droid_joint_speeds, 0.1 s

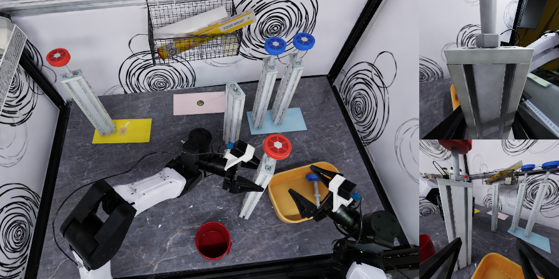R joints -19 47 6 46 -63 5, 254 -235 223, 72 69 3, 69 -72 -1, 89. L joints -41 113 69 40 69 -2, 261 -123 233, -34 -94 -3, -94 33 11, 61. Camera 15 4 865, 50 1 -87, -1 -100 -1

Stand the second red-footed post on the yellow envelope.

[0.00, 0.00, 0.00, 0.00, 0.00, 0.00, 0.03, 0.00, 0.03, 0.01, 0.06, 0.00, -0.05, 0.58]
